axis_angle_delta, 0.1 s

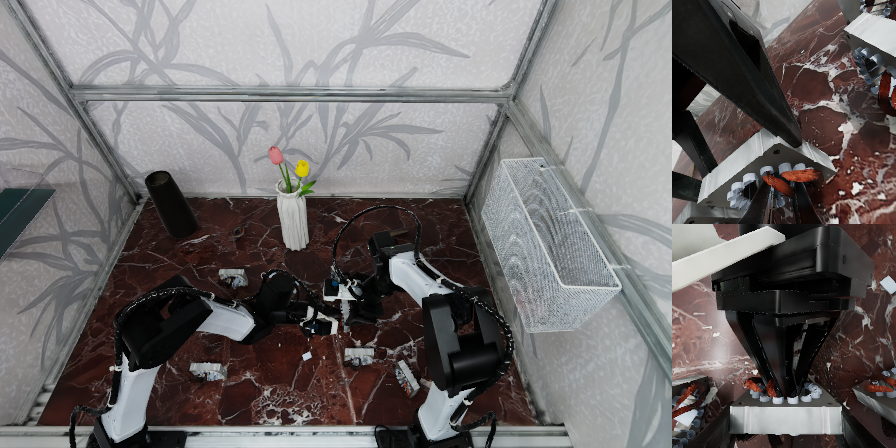R 287 -147 75, -5 54 -84, 100 9 -1, 67. L 284 -126 45, 9 -93 -35, -77 16 -62, 14. Camera -102 -110 867, 64 -1 -76, 0 -100 1

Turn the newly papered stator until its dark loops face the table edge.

right gripper: 5.7
left gripper: 1.4
